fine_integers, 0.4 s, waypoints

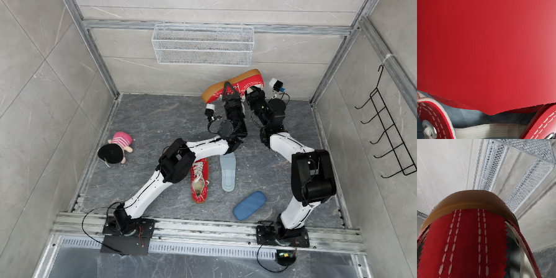R 495 -137 335, 84 50 21, 36 -22 -91, 1. L 483 -69 321, 89 27 38, -43 17 89, 86. Camera -174 -27 938, 56 3 -83, 6 -100 0
49521,-13702,33543,-13910,4674,-11751,139,48316,-6863,32094,6160,11469,13739,8565

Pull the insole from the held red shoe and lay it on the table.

49283,-13510,33664,-13849,4403,-11657,160,48429,-6585,32220,6103,11539,13759,4502
